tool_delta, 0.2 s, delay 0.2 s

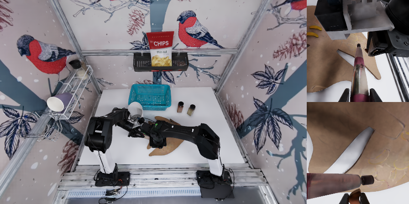R 28 830 298, 2 100 -1, 100 -2 -1, 12. L -73 788 360, 81 52 -27, -11 -33 -94, 24. Camera 891, 0 77 63, 100 0 0

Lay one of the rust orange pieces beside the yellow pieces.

R512506499500500501488 L500500500500500500476
